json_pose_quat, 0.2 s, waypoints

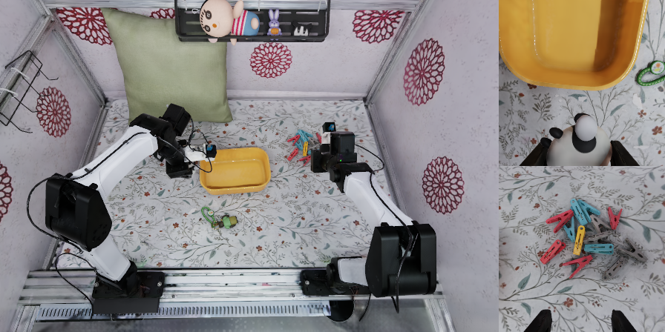R 370 -285 137, 68 5 -73, 6 -100 -1, 46. L 326 147 140, 11 -16 -98, -99 -14 -9, 47. Camera -108 -36 890, 51 -2 -86, -1 -100 1
{"right": {"position": [0.370, -0.285, 0.137], "rotation": [0.014, -0.930, -0.026, -0.366], "gripper": 0.046}, "left": {"position": [0.326, 0.147, 0.140], "rotation": [0.022, 0.751, -0.654, 0.095], "gripper": 0.047}}

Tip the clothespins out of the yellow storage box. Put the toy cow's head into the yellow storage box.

{"left": {"position": [0.359, 0.080, 0.130], "rotation": [0.015, 0.724, -0.677, 0.131], "gripper": 0.003}}
